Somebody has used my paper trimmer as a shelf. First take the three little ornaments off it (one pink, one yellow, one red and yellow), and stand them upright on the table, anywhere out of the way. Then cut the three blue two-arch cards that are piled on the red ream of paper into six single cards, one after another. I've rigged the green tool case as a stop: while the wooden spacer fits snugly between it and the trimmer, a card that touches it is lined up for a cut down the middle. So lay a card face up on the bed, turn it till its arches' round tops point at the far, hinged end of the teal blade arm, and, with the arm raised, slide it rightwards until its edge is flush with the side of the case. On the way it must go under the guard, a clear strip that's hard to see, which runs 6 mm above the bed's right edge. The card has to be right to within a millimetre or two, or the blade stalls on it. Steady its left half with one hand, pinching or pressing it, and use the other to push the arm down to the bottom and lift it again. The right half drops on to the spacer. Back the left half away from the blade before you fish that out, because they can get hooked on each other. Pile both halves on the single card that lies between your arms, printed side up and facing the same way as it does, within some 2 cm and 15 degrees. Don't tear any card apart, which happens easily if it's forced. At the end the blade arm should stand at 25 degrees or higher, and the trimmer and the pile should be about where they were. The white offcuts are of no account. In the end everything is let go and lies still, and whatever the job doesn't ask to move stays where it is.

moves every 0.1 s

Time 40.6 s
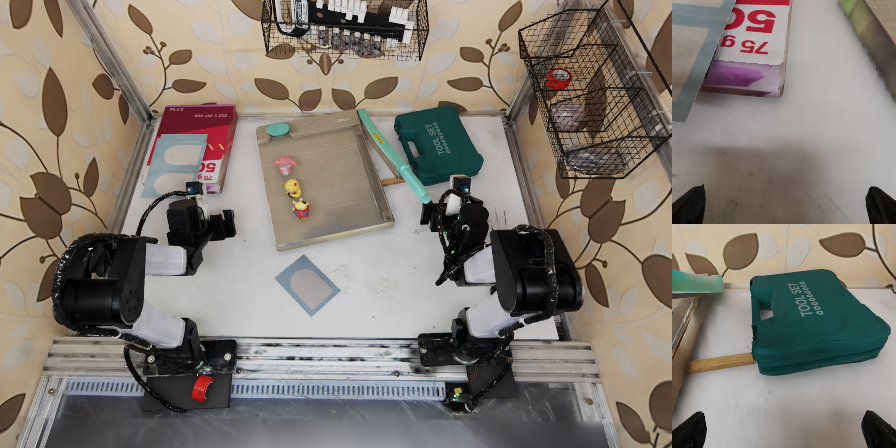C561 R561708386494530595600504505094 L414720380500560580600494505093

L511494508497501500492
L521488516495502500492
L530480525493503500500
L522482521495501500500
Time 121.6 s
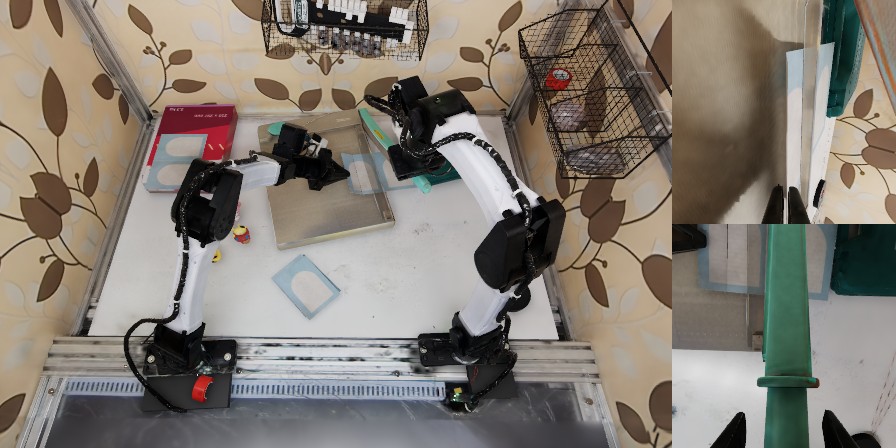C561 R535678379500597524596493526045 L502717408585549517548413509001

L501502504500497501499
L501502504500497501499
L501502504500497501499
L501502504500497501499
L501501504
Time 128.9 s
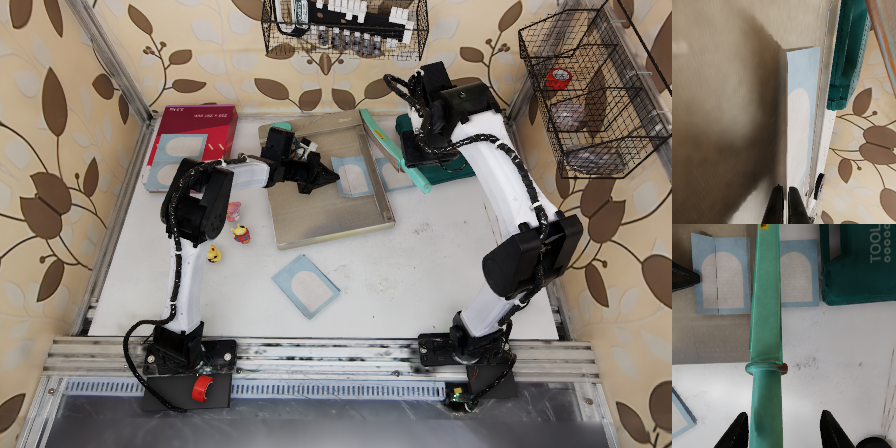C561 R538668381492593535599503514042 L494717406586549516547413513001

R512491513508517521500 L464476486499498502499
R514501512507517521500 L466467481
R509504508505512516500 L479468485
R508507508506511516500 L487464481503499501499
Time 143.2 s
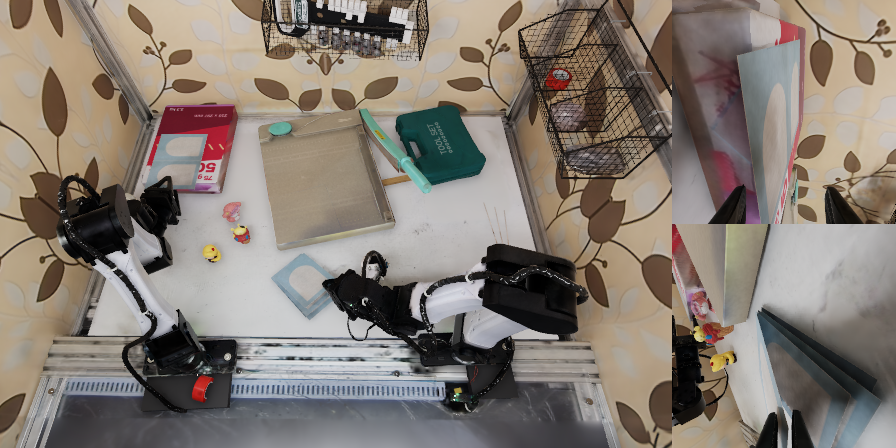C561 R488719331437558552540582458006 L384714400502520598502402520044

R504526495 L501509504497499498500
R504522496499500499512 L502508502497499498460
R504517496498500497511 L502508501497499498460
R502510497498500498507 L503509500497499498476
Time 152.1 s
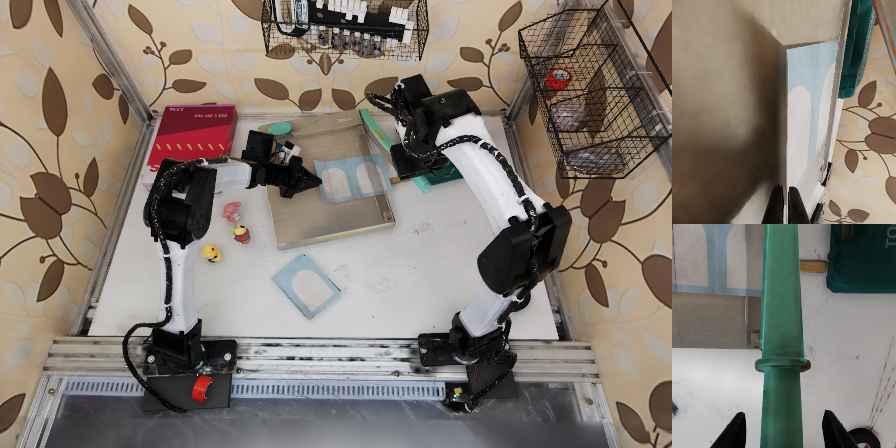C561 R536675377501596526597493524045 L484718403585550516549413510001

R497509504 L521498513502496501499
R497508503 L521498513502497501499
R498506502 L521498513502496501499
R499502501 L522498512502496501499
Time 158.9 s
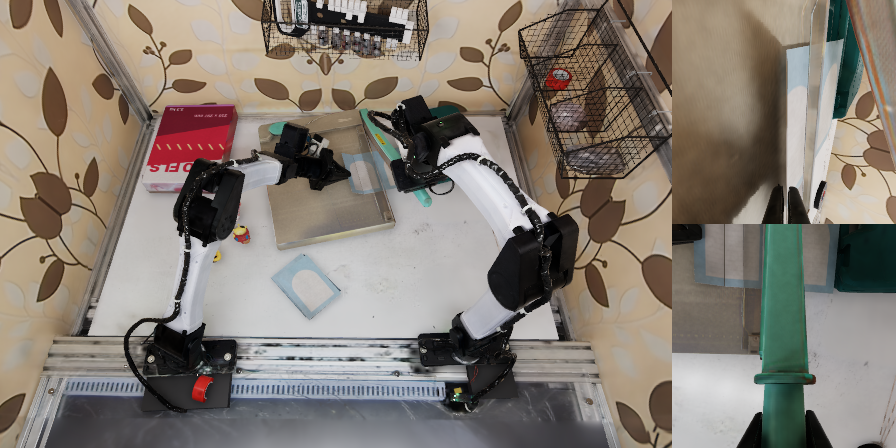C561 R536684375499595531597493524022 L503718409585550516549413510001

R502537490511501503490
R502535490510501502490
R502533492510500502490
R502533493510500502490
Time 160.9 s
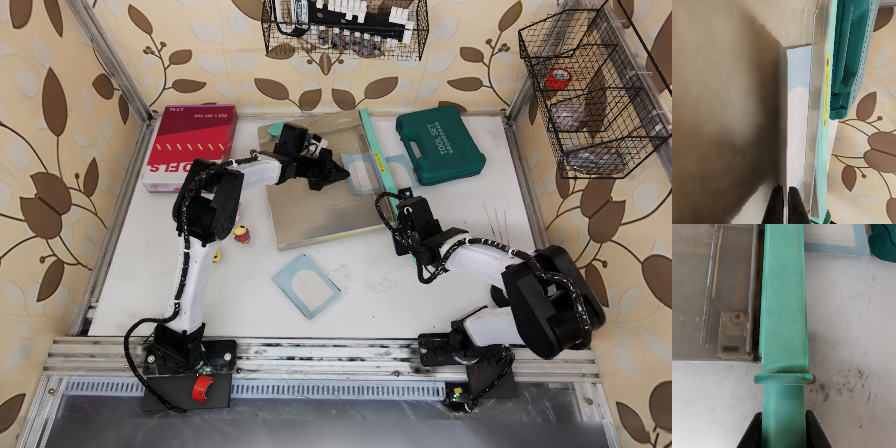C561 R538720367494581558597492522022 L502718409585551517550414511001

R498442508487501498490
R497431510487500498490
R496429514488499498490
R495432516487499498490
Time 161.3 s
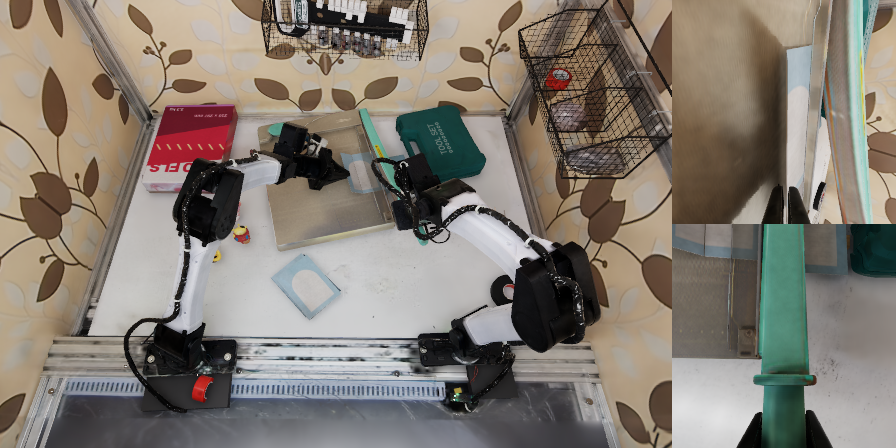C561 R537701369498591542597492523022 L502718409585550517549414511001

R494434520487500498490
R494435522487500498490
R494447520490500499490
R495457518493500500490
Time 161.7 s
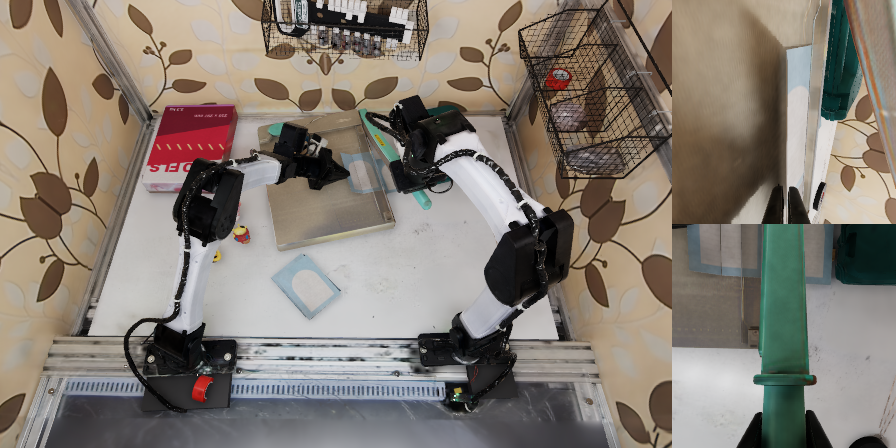C561 R536683375501597525597492525022 L502718409585550517549414511001

R496474512
R497485508
R498492505504500502490
R498493505504500502490
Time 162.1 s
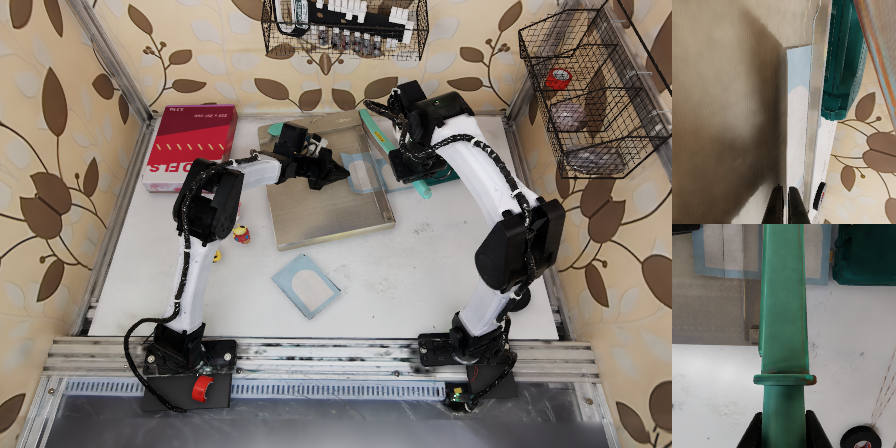C561 R536680377502598521596492525022 L502718409585550517549414511001

R498493505504500502490
R498493505504500502490
R498493505504500502490
R498493505504500502490
R498493505504500502490
R498493505504500501490
R498493505504500501490
R498494504504500501490
R498495504503500501490
R499496503503500501490
R499496503503500501490
R499496503
R499497503
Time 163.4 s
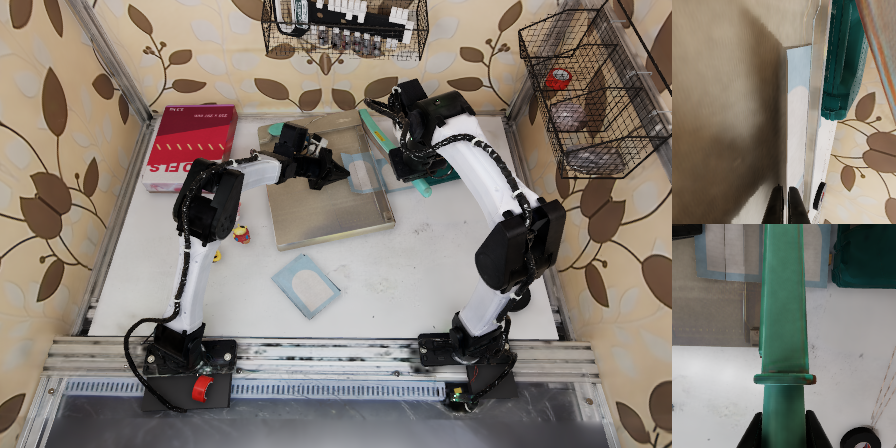C561 R535679377502597523596493525022 L502718409585550517549414511001

R499497503
R499498502
R499499502
hold
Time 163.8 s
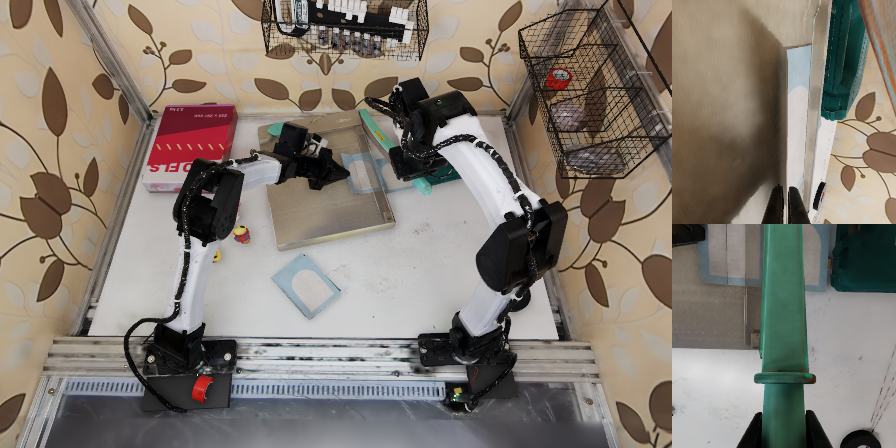C561 R535678378501597524596493525022 L502718409585550517549414511001

hold
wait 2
R500501500500500500520 L498498500499500500499
R500501500500500500520 L496497499498499500499
R500487497503501503518 L490496497
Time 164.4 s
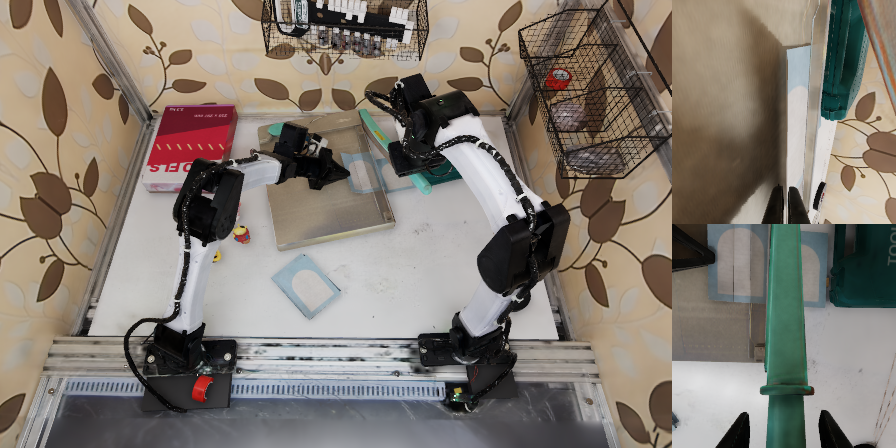C561 R534675381497595532597494525041 L502718409585550517549414511001

R505480485500502503500 L485495496497499499499
R510480486499506507500 L478495493497499499499
R512483491498509511500 L470494491497500499499
R517495497496513513500 L464493489497499500499
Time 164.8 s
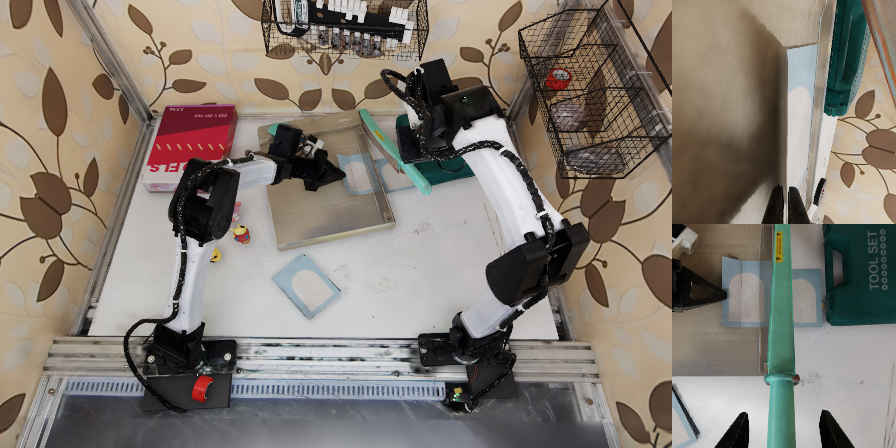C561 R536663383489589544598503518041 L498718408585550516549413512001

R516506502495514515500 L461491489
R519518502494514516500 L462484484
R523527500493514517500 L463477481
R522536498492514516500 L469468475498500500499
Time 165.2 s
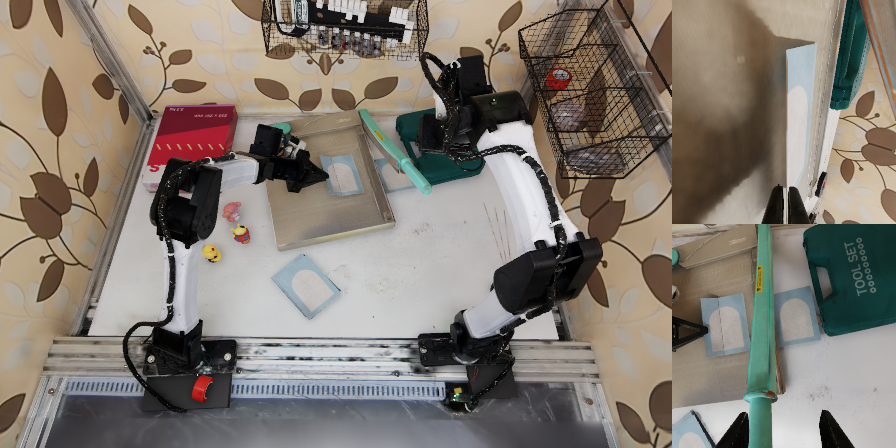C561 R544662387482584552598521502041 L487715405584551518550414514001

R518539499492512516500 L474461470499499500499
R511538498492509513500 L481465470
R507541498493509514500 L486473464497497501499
R506544498493509514500 L490482459496494503499
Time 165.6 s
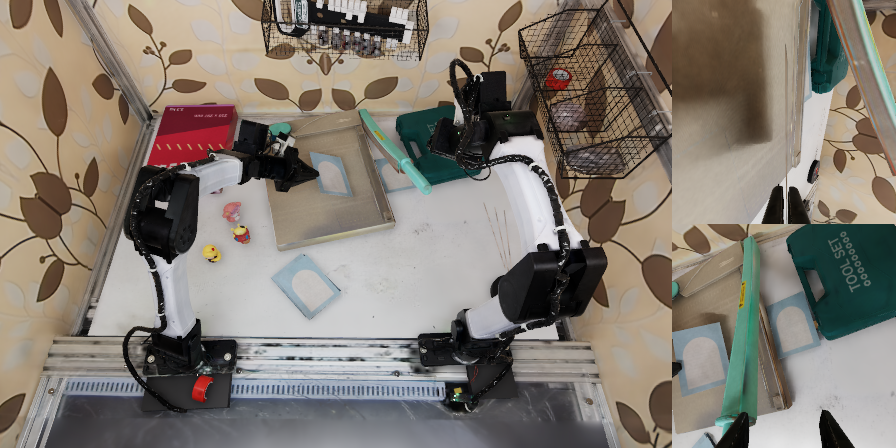C561 R550668389476579556593535490041 L482704397583552519550414514001

R505544497493509514500 L491490457494492505499
R504545499493509514481 L494489458495490505499
R502547500494510515481 L496488458496489505499
R501547499493509514490 L494492460496488504499
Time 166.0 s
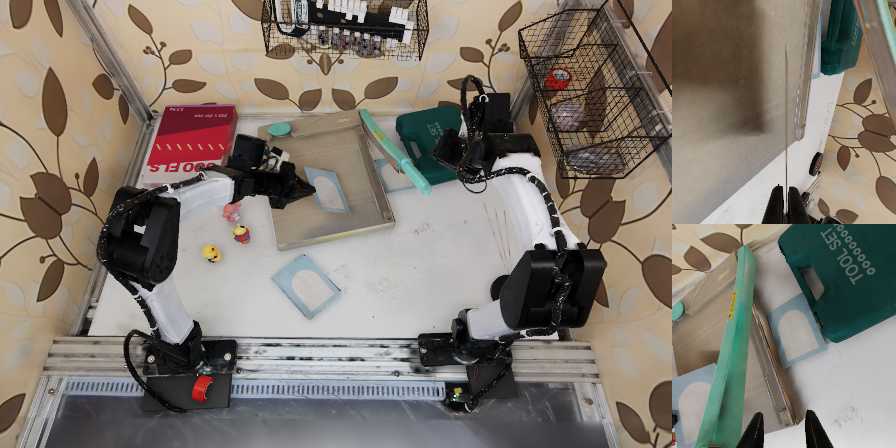C561 R552677391472575560586547481023 L481701383579557522554418520001

R499549498494510515500 L494492461497487504499
R498548499495511515500 L493493462497486504499
R496548498494510515500 L493494464497486503499
R495548498495511515500 L492495464498486503499
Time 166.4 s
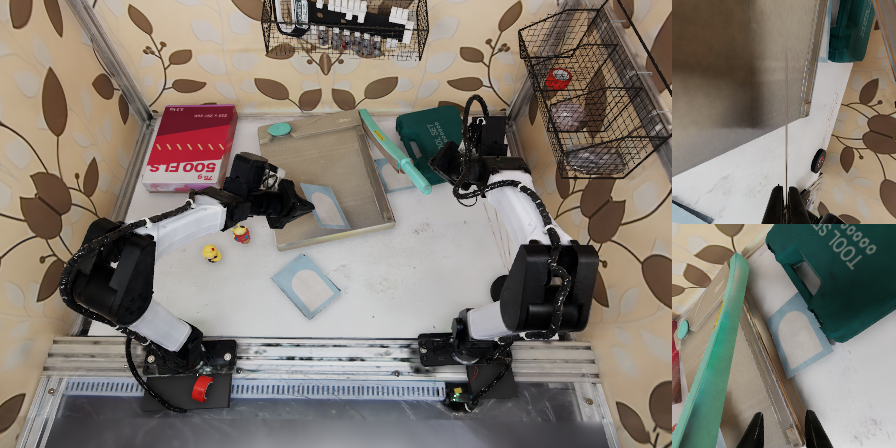C561 R552687393469570565576559473023 L480698369574561528555421525001

R493548499496511516500 L491497463497485503499
R493550497494511515500 L490499464497485503499
R492550497494511515500 L489500463497485503499
R491550498495512515500 L486503462496484503499
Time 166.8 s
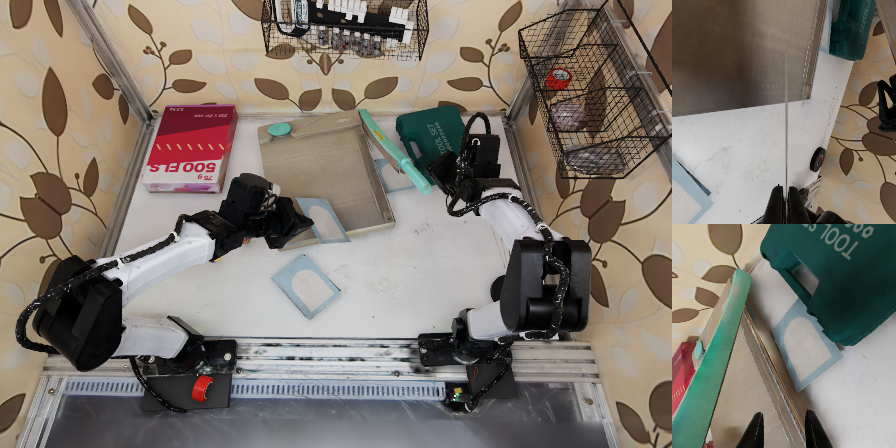C561 R551694395467561572563571468023 L480694356570562536555421528001

R490555496494511515500 L485508462495484504499
R488559494492511515500 L482511462494484504499
R489557495493512515500 L480515463494483504499
R491553495494512513500 L478518466494483504499
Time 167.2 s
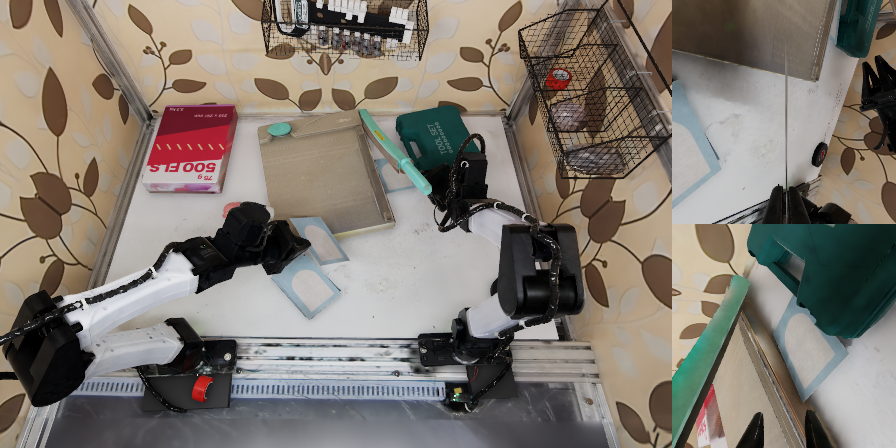C561 R547705396465555576547580464023 L479694342567563540553422533001

R494552496494512513500 L476523469494483505499
R498549498494513512500 L475526475494483505499
R500547498494512510500 L476527479494484505499
R500543496494510508500 L477525485495486504499
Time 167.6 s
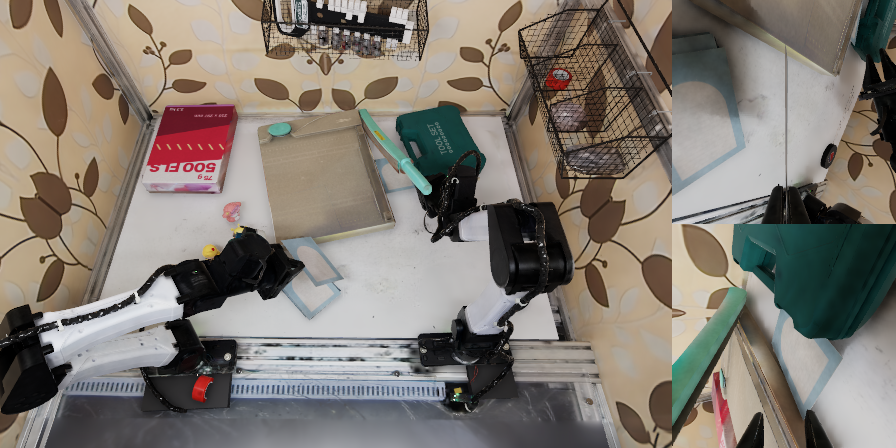C561 R546712399466548581532587462023 L475698333561566544552425540001

R501541495493509507500 L481524492496488503499
R502540494493508506500 L483524497497489503499
R503542492491508504500 L486523499497491503499
R502543489490507503500 L489519499498493502499
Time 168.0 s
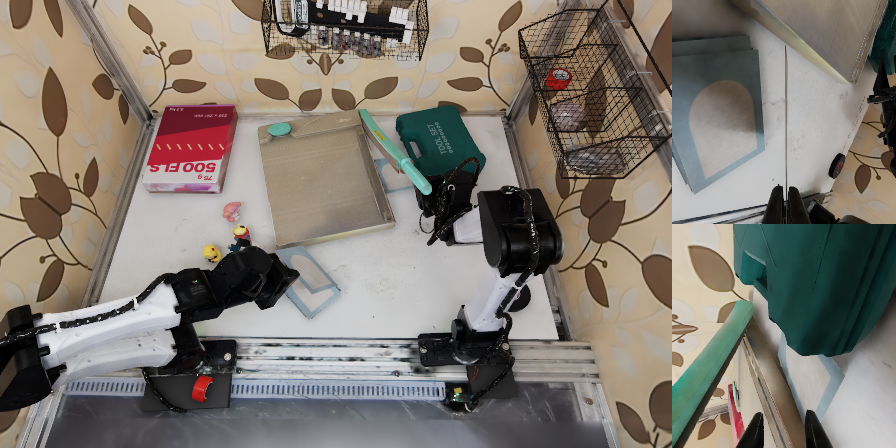C561 R546715402468542585522590463023 L472703330557569546552427545001

R502543487489506503500 L491517500499494501499
R502543486489505502500 L492516500499495500499
R502545486488505502500 L493516500499495500499
R502545485488505501500 L493514500500495500499
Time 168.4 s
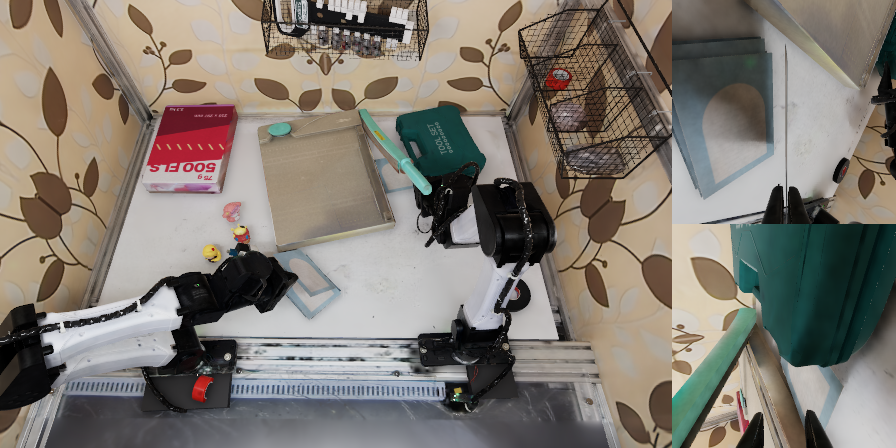C561 R546717404470539587516592464023 L471706330556569546551428546001

R502543484488504500500 L494511500500496500499
R502540483488503499500 L494509501500496500499
R502538482487502498500 L494507502499496500499
R502539481486501497500 L494507502499496500499
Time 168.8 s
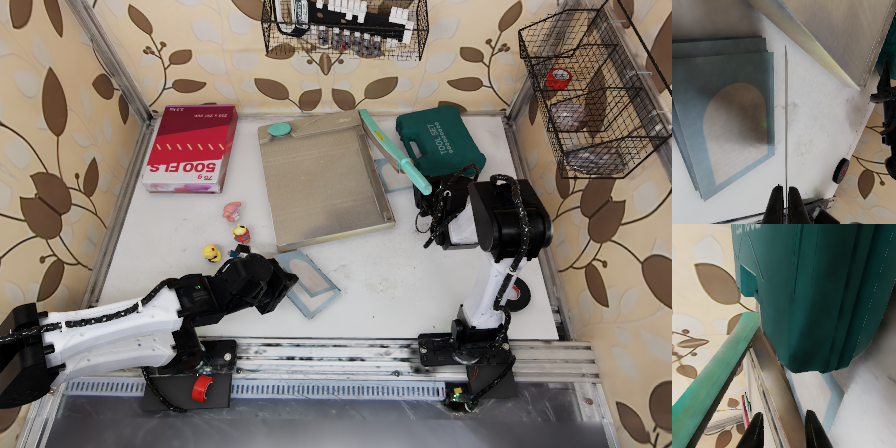C561 R547717405471537588513593465023 L472707330556569547551427546001

R501541480486501497500 L494508501499496501499
R501541480486501497500 L494508501499496501499
R501537482487501497500 L494507501499497501499
R501525487490500498500 L496505501
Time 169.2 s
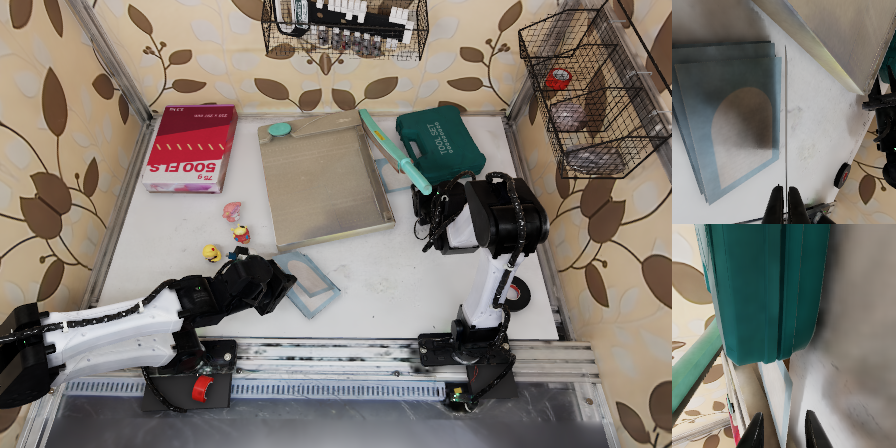C561 R547724401472545585514589457023 L470708330554569547550428548001

R502513494495500499500 L498502501
R501506497
R501503498
hold
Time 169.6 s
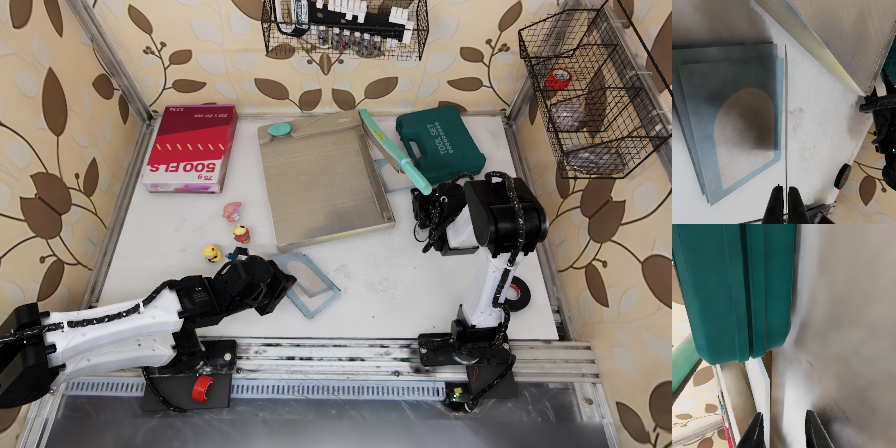C561 R547727399472548583514588454023 L470708330554569548550428548001

hold
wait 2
R498500507 L499506500
R495501513 L500511500
R493500519 L499516499
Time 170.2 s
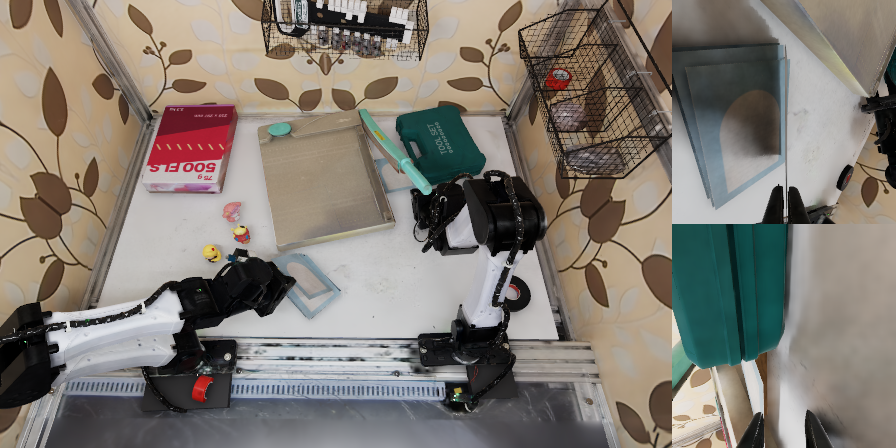C561 R546728400472549583515587453023 L470711329553570547550429549001

R492498524503500500500 L499516498
R492498520 L499513496
R493498516 L498511495
R495498511 L499512495
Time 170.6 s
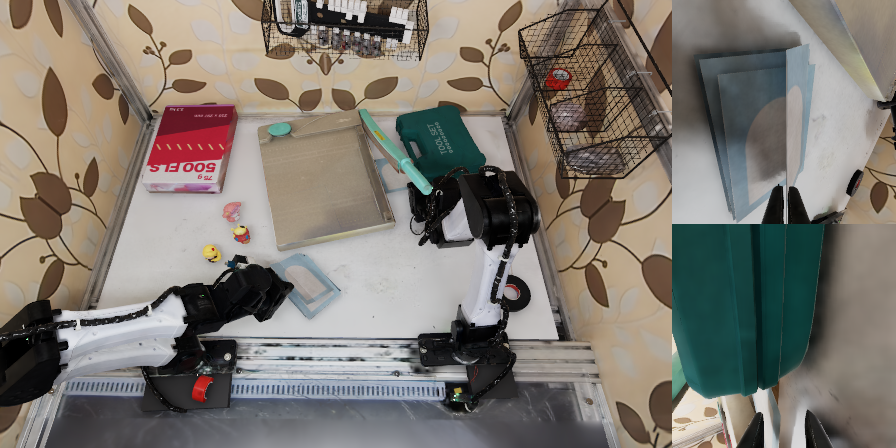C561 R545728405472547584515588455023 L468717328553571547551429549001

R496498508 L500512495
R497498506 L502513496
R497498505 L503513496
R497498505 L503509497501500499514
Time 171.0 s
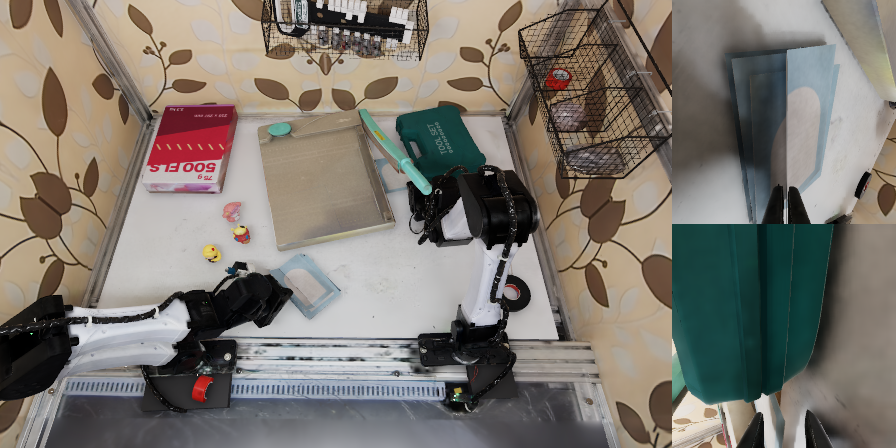C561 R545728406472547584515588455023 L467722327552571547551429549002

R497498504 L503502499501500498513
R498498503 L504498500501500498510
R500498502 L503498500
R500498501
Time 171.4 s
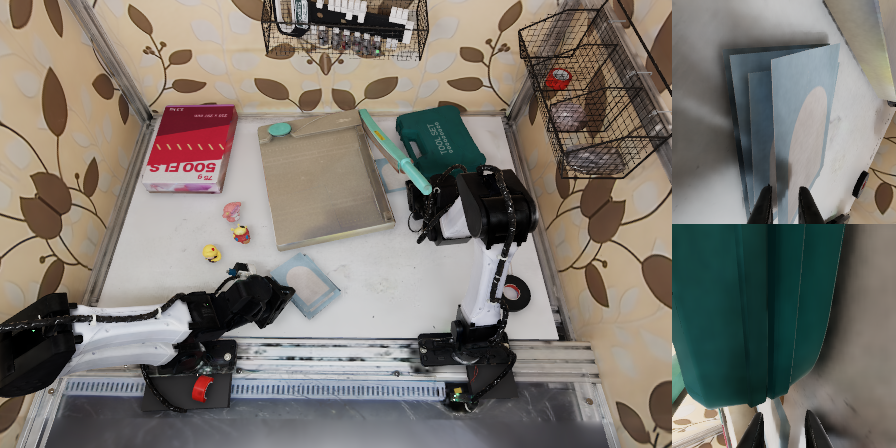C561 R544728407472547584515588455023 L467722327554569548550428548013

hold
R500491502505500502477 L496498494497500504500
R500483502509500503477 L490495490494500507500
R500472501510500503492 L485489489492499510516
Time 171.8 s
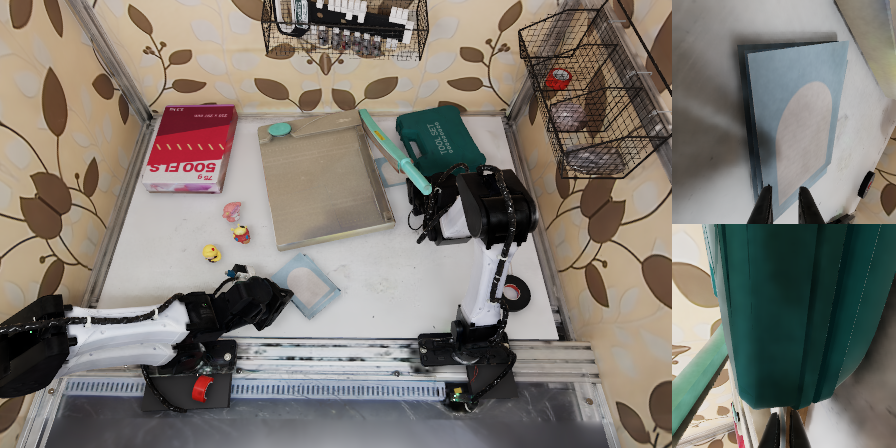C561 R544722410472539588513592463003 L466721325552572547552430550017

R501476492505499502500 L482483492491498510516
R505477477 L477482494489497512509
R508470467 L471483495488497514500
R510466462499499501500 L470487503491495513500
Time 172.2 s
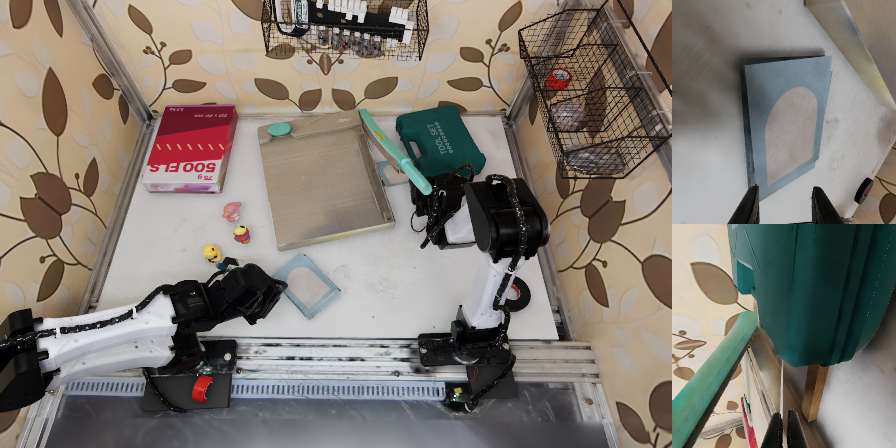C561 R545715404472538588512593464001 L462713326544578545553437557029

R510468460499499500499 L471490509494495510500
R509478463497498500499 L474495510496496508500
R509485460495498499499 L477492513497497506500
R509487458494498498499 L481487516499498504500
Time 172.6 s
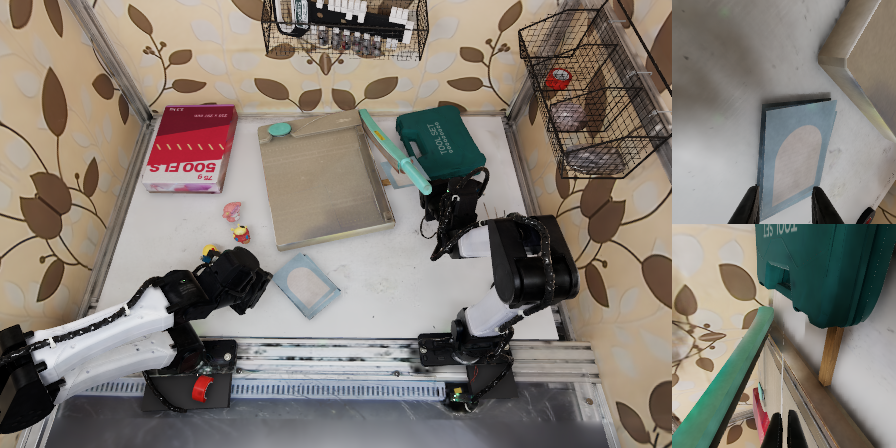C561 R548705394473537589511593465001 L453712331534582546551443564029

R508488459494497498499 L484485517500498503500
R495490460495495498499 L485485516500499503500
R483496460494492498499 L484486516500499503500
R475502460493491499499 L484485516500498503500
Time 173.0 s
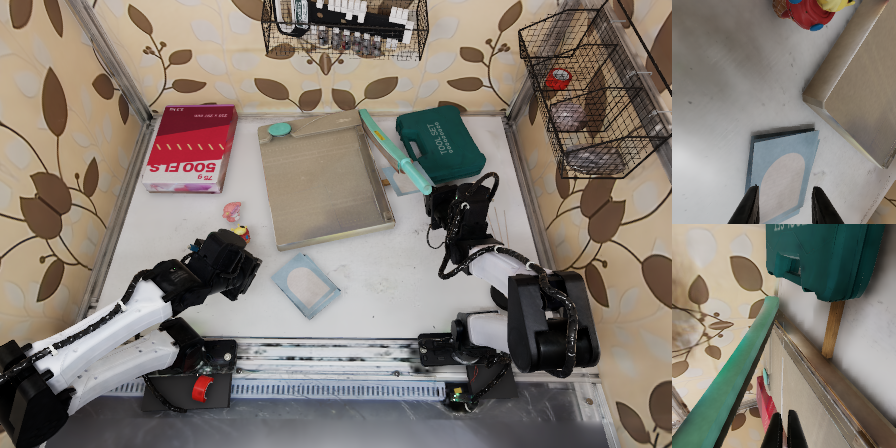C561 R546697383470538588512593464001 L447708338529582549547443568029

R469505463493490499499 L484485516500498503500
R468507466493492498499 L485486515500499503500
R466509468493493498499 L484485516501499502500
R479509476495496499499 L490488510
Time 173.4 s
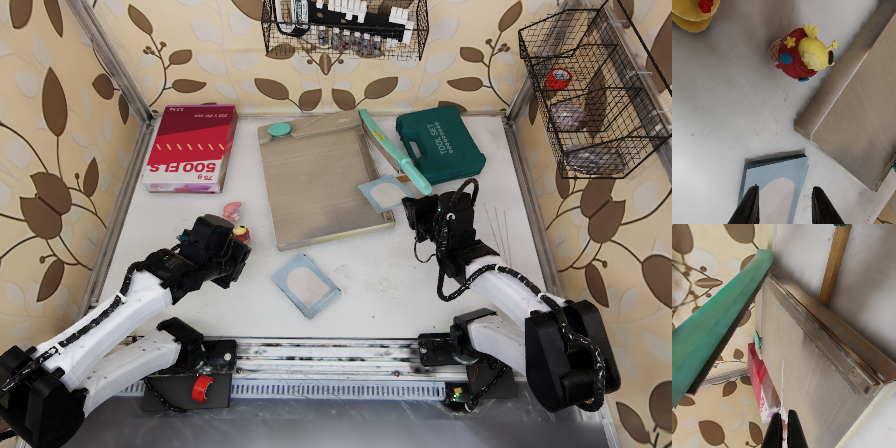C561 R533696374459542581518591463001 L441706344523582552543444570029

R482508478495497499499 L490487510501501501500
R480507477495497498499 L489486512500500501500
R471504473496494498499 L484484516501498501500
R480501480498496499499 L489486512
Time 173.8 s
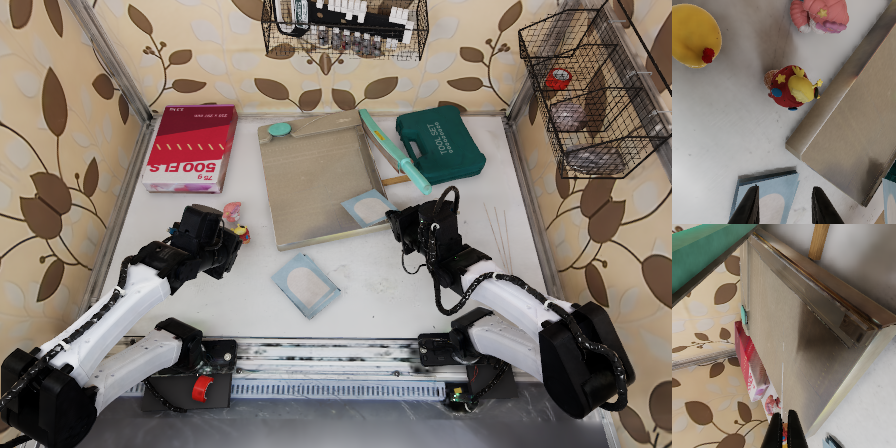C561 R523699366453547575523588459001 L436703349519582554540444572029

R482497483498498499499 L490487511501500501500
R479495481498498500499 L489486512501500501500
R469491476498495500499 L484483516501498501500
R480489485500497501499 L488485512
